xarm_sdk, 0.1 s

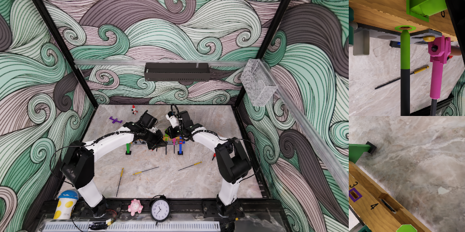R 388 -18 141, 38 65 -66, 59 -72 -37, 13. L 295 -6 149, 8 -63 -78, 35 -71 61, 6. Camera -134 -53 896, 65 -1 -76, 0 -100 1
right.set_servo_cartesian([387.7, -17.6, 141.5, -150.5, -41.1, 18.7])
right.set_gripper_position(116)
left.set_servo_cartesian([295.0, -6.3, 149.1, 141.9, 9.5, 19.0])
left.set_gripper_position(53)

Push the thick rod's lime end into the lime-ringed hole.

right.set_servo_cartesian([387.5, -17.7, 141.5, -150.5, -41.1, 18.7])
right.set_gripper_position(0)
left.set_servo_cartesian([297.2, -6.1, 147.6, 141.8, 10.1, 19.0])
left.set_gripper_position(0)
